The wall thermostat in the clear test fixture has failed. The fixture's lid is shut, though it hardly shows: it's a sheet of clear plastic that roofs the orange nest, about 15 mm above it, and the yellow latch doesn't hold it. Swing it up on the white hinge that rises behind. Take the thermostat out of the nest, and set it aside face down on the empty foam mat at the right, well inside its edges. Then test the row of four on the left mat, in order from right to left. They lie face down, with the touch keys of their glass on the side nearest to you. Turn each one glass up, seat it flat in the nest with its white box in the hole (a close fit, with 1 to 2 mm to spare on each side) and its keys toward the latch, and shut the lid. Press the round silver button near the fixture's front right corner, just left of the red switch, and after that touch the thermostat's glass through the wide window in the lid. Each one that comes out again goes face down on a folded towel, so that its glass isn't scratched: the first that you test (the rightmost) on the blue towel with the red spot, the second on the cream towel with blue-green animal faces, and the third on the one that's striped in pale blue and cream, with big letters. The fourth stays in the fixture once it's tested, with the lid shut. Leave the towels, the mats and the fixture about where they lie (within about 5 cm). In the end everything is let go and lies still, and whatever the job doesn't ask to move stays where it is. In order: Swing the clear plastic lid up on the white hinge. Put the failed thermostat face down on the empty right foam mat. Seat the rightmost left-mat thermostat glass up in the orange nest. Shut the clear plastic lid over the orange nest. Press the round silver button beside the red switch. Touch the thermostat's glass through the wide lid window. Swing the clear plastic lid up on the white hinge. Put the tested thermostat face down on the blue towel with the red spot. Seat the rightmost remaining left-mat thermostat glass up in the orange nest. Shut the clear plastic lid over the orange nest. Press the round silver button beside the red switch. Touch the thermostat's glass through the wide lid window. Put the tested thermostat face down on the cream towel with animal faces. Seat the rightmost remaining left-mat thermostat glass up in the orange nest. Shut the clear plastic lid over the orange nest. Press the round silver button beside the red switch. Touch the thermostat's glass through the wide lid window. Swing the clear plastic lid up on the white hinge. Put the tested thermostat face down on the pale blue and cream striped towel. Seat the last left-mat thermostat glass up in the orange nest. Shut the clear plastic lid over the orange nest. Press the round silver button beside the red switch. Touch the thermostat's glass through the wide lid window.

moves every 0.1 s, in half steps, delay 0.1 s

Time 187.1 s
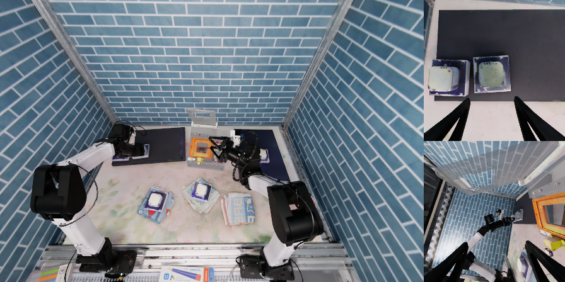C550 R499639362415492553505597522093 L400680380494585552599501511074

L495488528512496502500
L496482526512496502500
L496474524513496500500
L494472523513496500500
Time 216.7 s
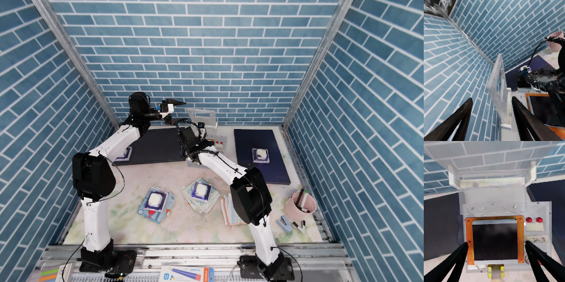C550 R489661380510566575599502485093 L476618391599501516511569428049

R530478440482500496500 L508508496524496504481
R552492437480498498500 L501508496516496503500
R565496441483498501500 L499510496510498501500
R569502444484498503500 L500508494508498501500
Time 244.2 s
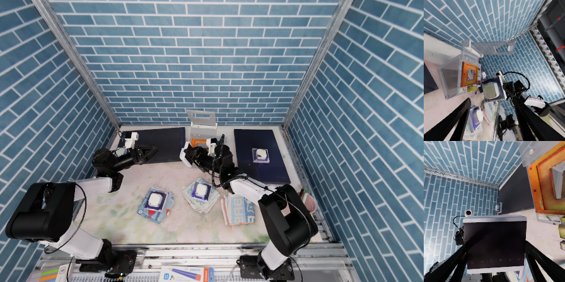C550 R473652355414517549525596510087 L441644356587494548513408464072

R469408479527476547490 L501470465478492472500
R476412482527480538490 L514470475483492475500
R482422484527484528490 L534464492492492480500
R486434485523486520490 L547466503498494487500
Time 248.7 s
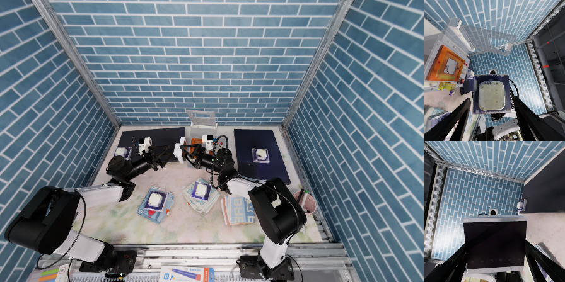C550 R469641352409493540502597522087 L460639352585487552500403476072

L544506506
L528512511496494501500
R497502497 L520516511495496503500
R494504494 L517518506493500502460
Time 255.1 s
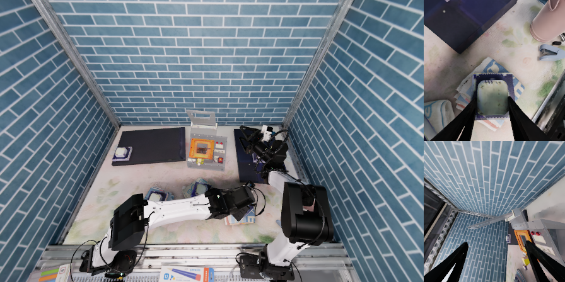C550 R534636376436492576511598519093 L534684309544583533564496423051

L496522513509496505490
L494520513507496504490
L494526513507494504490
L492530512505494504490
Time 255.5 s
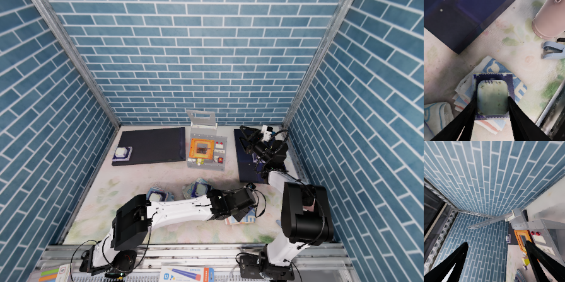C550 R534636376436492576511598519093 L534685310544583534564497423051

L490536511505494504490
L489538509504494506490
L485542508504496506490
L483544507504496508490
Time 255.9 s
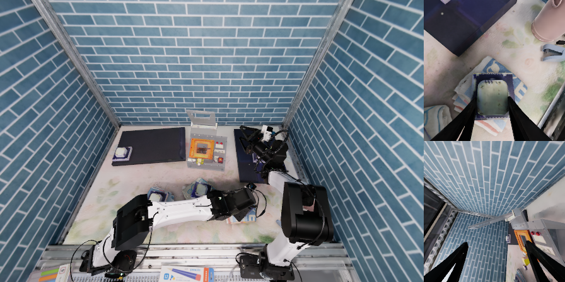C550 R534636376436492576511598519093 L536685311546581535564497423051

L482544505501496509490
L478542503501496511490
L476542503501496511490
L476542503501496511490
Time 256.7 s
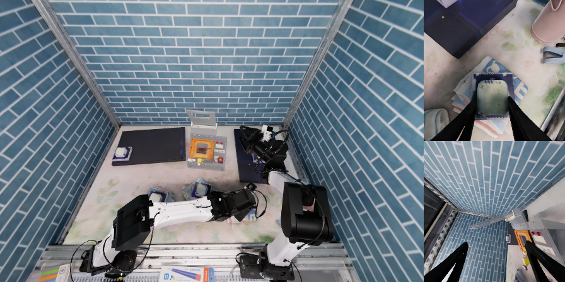C550 R534636376436492576511598519093 L537686311548580537564498423051

L475536500498496514490
L475536498496496513490
L476534496496498513490
L476534496496498513490
L486520498498498508490
L497504497499500502490
L497504497499500502524
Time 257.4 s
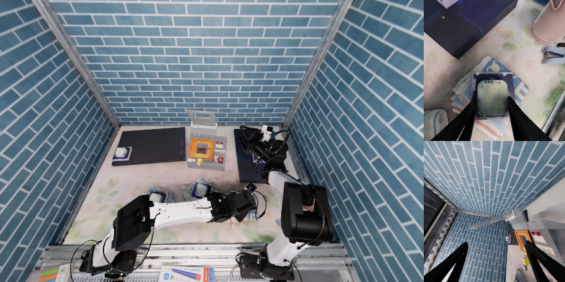C550 R534636376436492576511598519093 L537686311548579538564498423051

L494506498499500504524
L496504501499500502521
L508482502
L514470502502500492500
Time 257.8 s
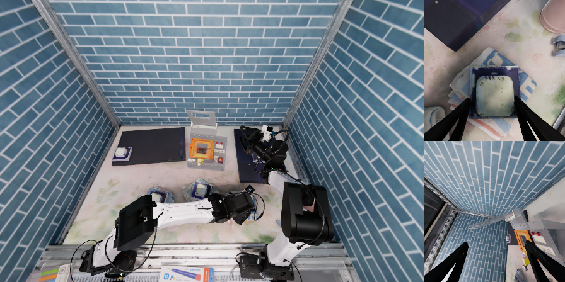C550 R534636376436492576511598519093 L534691310544582537564500423074

L514470502501500492500
L513470504501500492500
L513470504502500492500
L516454503502500488500
L520436504503500484500
L517406506503500484500
L515374507503500484500
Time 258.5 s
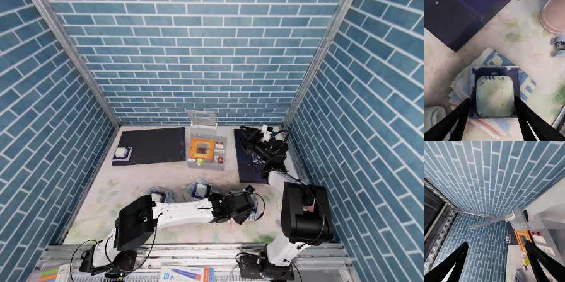C550 R534636376436492576511598519093 L534690310543582537564501423074

L491368520503496484500
L464376534503492484500
L448404538502490488500
L434438542501488492500
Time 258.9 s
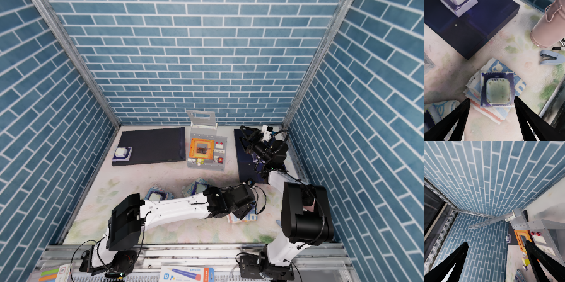C550 R534636376436492576511598519093 L531674315546580540567499426074

L431464538499490496500
L426472539499490497500
L448466531500492494500
L449456534503492490500
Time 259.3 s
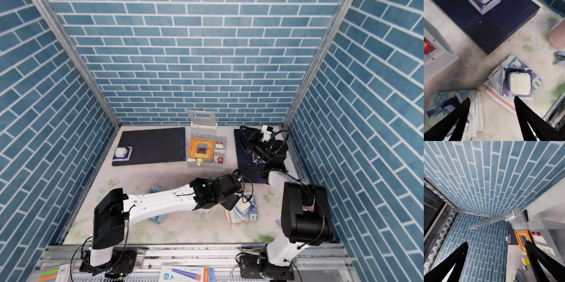C550 R534636376436492576511598519093 L518674321540582542573500431074

L445454533504494489500
L435456538503492490500
L455454536504494489500
L456452538504496487500
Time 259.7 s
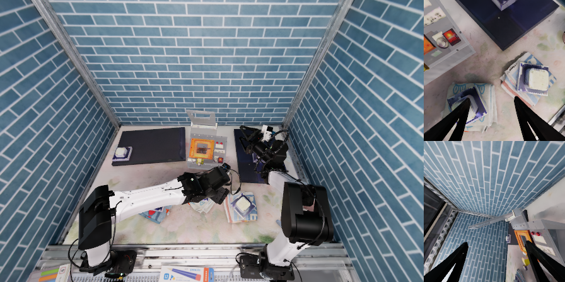C550 R534636376436492576511598519093 L507672327536582544577500437074

L450458536504496489500
L439462539503496490500
L455460534506496489500
L453458533506496489500
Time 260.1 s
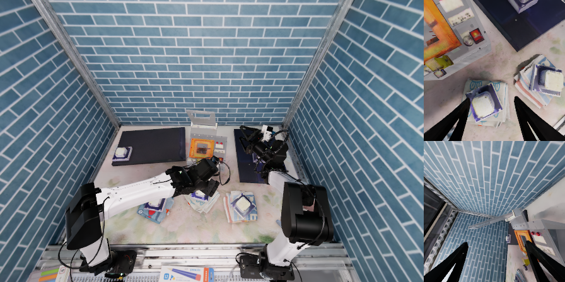C550 R534636376436492576511598519093 L497670334533582546581500442074

L452460533506496489500
L441460538505496491500
L453462535505498491500
L451462535505498491500
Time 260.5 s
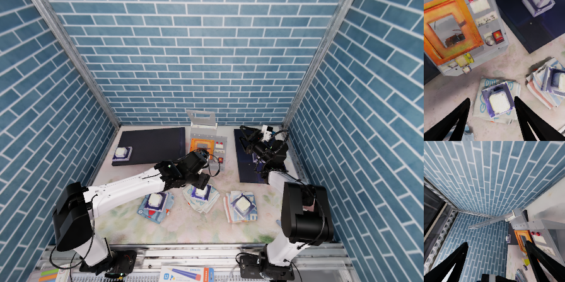C550 R534636376436492576511598519093 L487667340531582548585499447074

L446468531504498493500
L434468533502496492500
L449468528504498493500
L447468527504498493500
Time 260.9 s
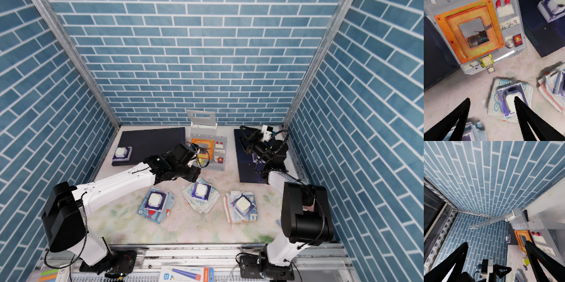C550 R534636376436492576511598519093 L476665347528582550588499452074

L445472526504498495500
L434472529504496495500
L448474525504498495500
L446474523504498495500
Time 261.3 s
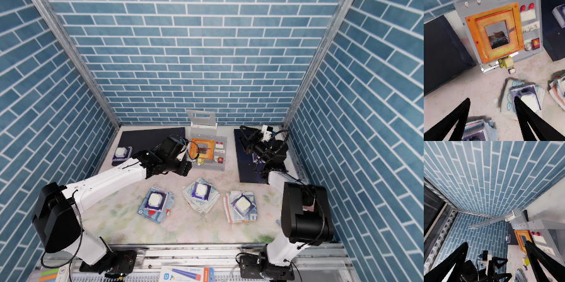C550 R534636376436492576511598519093 L465664352525582551591499458074

L445474522504498495500
L433476525504498495500
L445476520506498496500
L446476518506498496500
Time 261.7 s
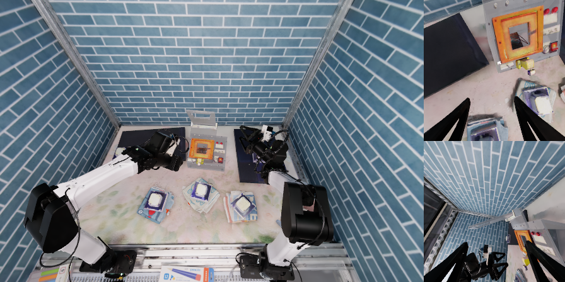C550 R534636376436492576511598519093 L454663357521582552593499463074

L443478519506498496500
L432478520506498496500
L446478518506498496500
L444480516506498496500
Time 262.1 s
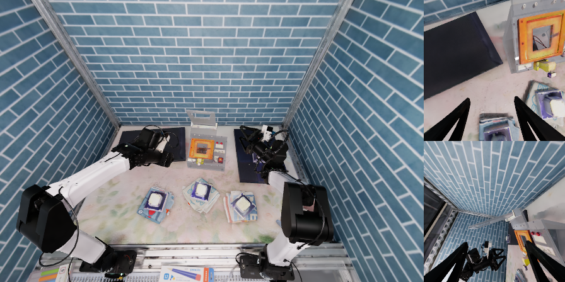C550 R534636376436492576511598519093 L442663361518583553595499469074

L444480516506500496500
L434482516506498496500
L445480514506498496500
L446482510508500496500
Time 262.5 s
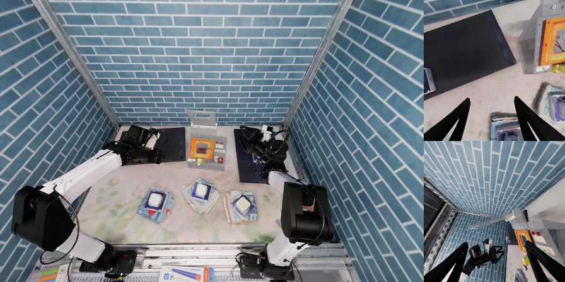C550 R534636376436492576511598519093 L431664364514583553597499475074

L444482511508500496500
L432484514508498496500
L445482514508498496500
L446484512508500496500
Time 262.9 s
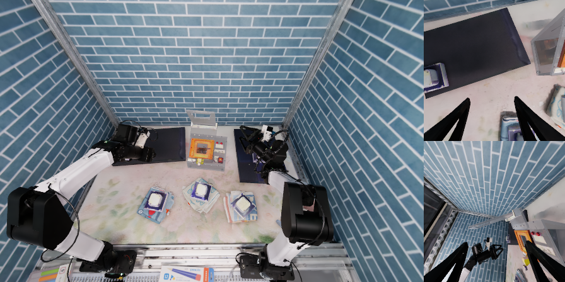C550 R534636376436492576511598519093 L419664366511584554598500481074

L444486511508500496500
L433490512508500496500
L444490509507500498500
L446494510507500498500
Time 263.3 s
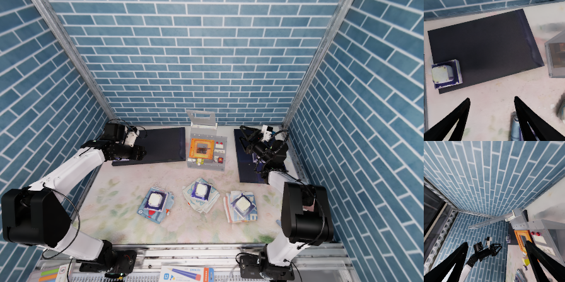C550 R534636376436492576511598519093 L407664367508584554599500487074

L445498514507500498500
L434500516507498498500
L443502515507498498500
L443502519507500498500
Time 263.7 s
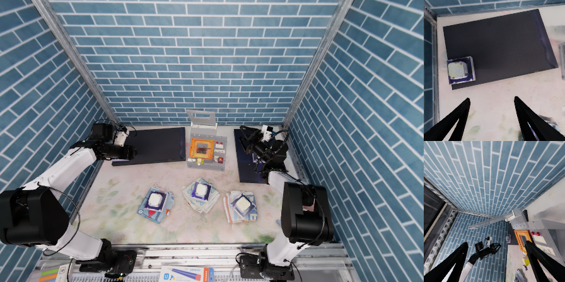C550 R534636376436492576511598519093 L395665367504584554600500492074

L442500523507500498500
L432498528509498499500
L442488530511500499500
L444488536513500500500
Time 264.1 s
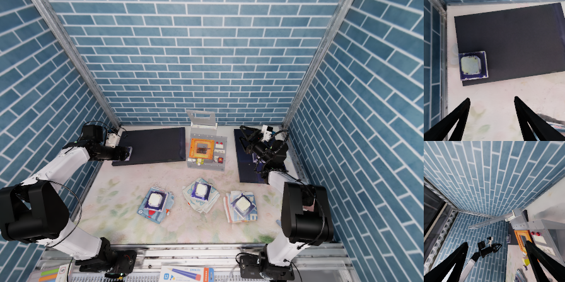C550 R534636376436492576511598519093 L384669368501586551600500498074

L444492543515500501500
L442498544513498500500
L456496538513498500500
L476498541515500501500
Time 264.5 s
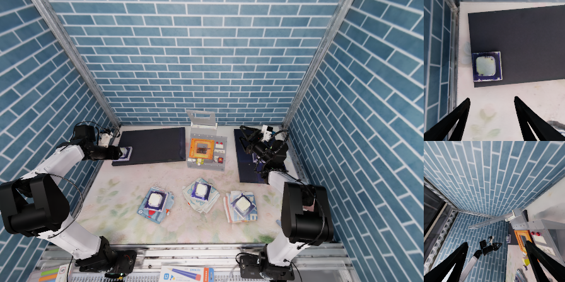C550 R534636376436492576511598519093 L374673370499586551600500503074

L493500546516502501500
L498506550516502501500
L500508546515500501500
L501504542512500502500
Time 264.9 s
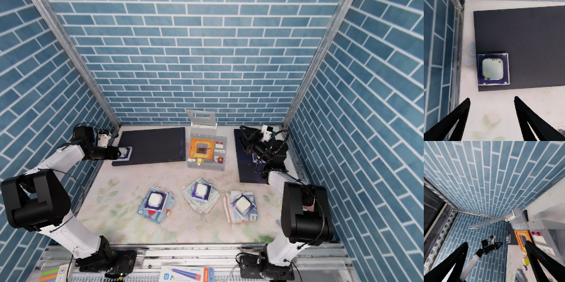C550 R534636376436492576511598519093 L373676373498586551600500504074

L500498538512498502500
L498496537512498502500
L498494537514498502500
L498492537514498502500
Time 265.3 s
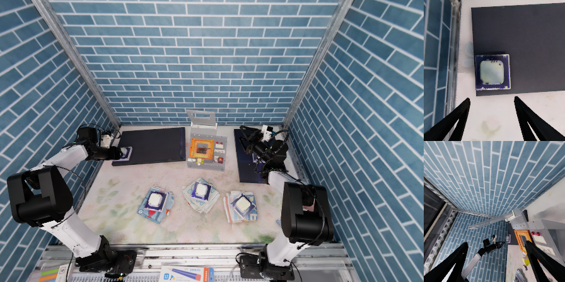C550 R534636376436492576511598519093 L373679374498586551600500505074

L498492537514498502500
L500490534513498500500
L501486530513500500500
L500482527513500500500
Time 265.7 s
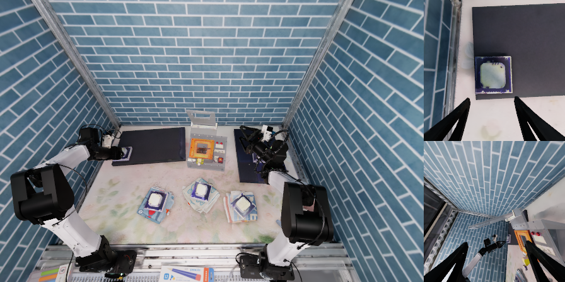C550 R534636376436492576511598519093 L372681376497586551600500506074

L500480527512500502500
L500480527512500502500
L500480527512502502500
L501482523512502502500
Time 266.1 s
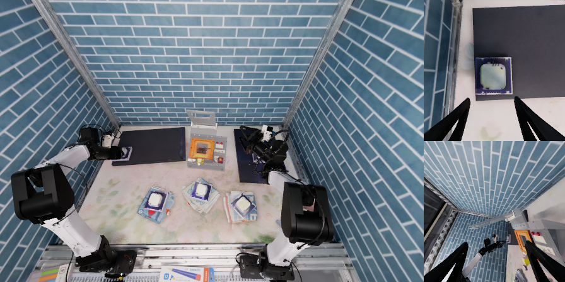C550 R534636376436492576511598519093 L372680377497585553600500506074

L501488515508502501500
L502494507
hold
hold
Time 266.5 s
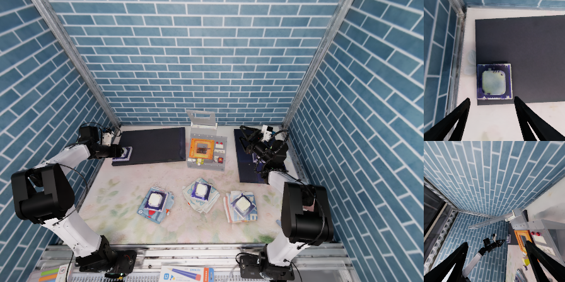C550 R534636376436492576511598519093 L372679379496583556600501506074

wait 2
L502508507
L502516513
L501530521
L501536521
L501532521
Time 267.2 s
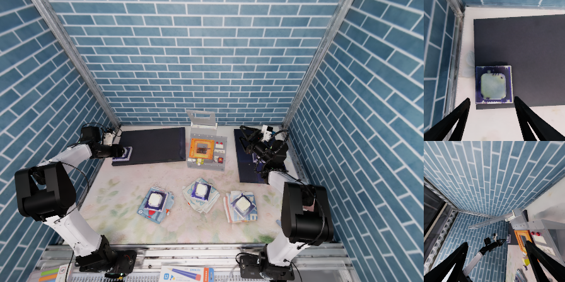C550 R534636376436492576511598519093 L372682381497583556600501505074

L500524519
L498516518
L497512516
L496514513
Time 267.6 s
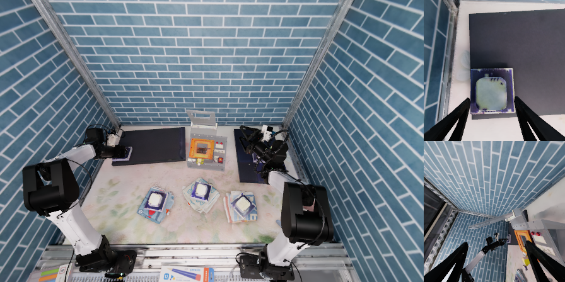C550 R534636376436492576511598519093 L373686384497583556600500505074

L496514511
L497514510
L499514510
L499510508
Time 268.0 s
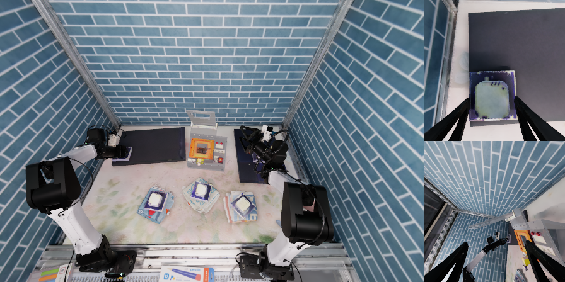C550 R534636376436492576511598519093 L372688385497583556600500505074

L498506506
L497504501
hold
hold
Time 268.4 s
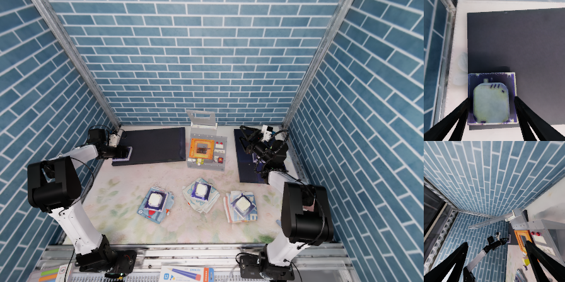C550 R534636376436492576511598519093 L373689386497583556600500505074

hold
hold
hold
hold
hold
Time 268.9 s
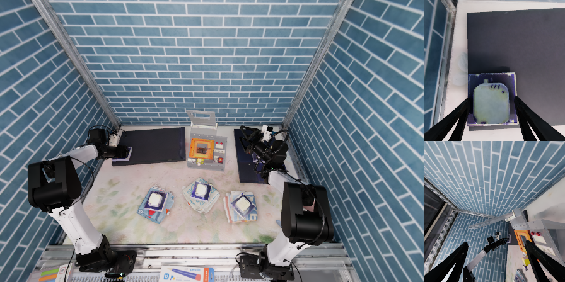C550 R534636376436492576511598519093 L372689386497583556600500505074

hold
L498500499500498500460
L498500499500498500460
L498500499500498500460
L501500498500500500460
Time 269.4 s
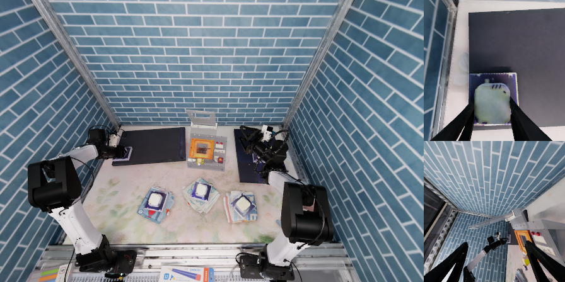C550 R534636376436492576511598519093 L372689386496583556600501506051

L501500498500500500460
L501500498500500500460
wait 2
L499482502502500501490
L498464506506500502490
L500434500506500502490
L499406496506500500490
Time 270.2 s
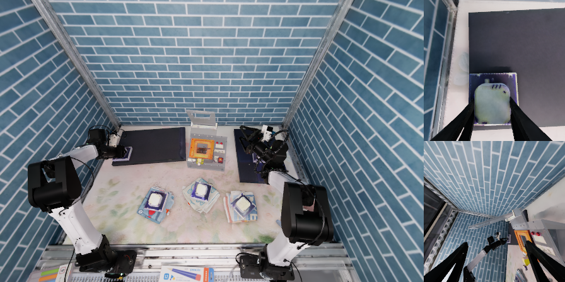C550 R534636376436492576511598519093 L372689386496583556600500506051

L516386484509502492490
L533372477511504485490
L533394481511504485490
L550410476511506474490
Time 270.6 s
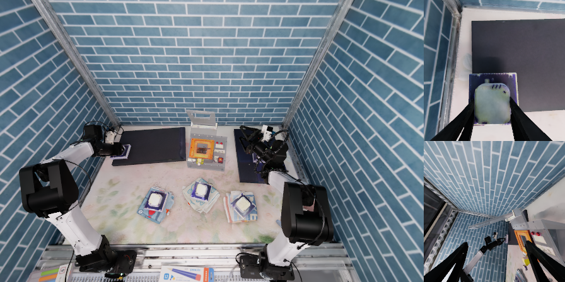C550 R534636376436492576511598519093 L374677383500582557600496506051

L562426470509508465490
L568434465507510465490
L577432458509510461490
L584432454510510457490
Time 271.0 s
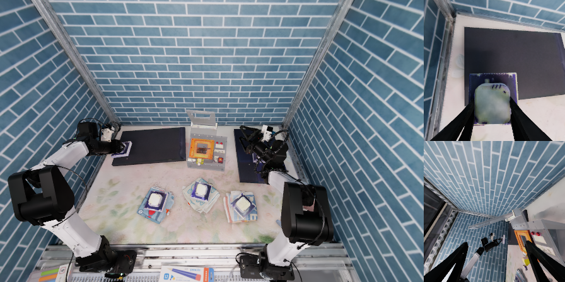C550 R534636376436492576511598519093 L381670380512580559598482504051

L581438457509510459490
R491500495500496500500 L588436457508512456490
R482502492 L591434458510514455490
R480502491500494500500 L584440460509514459490
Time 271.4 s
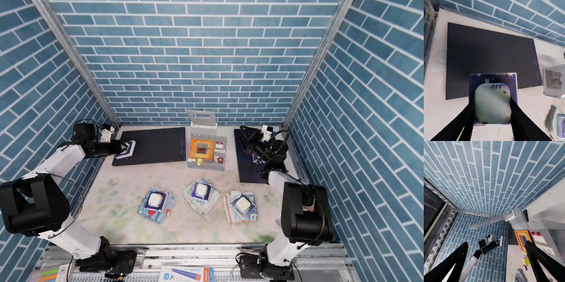C550 R534636376436492576511598519093 L391664374527575561593464502051

R458504480500490500500 L589438459510514457490
R434504470500484500500 L593434461511512453490
R429506466500482500500 L587438465512512458490
R424502461503480499500 L590434468514512456490
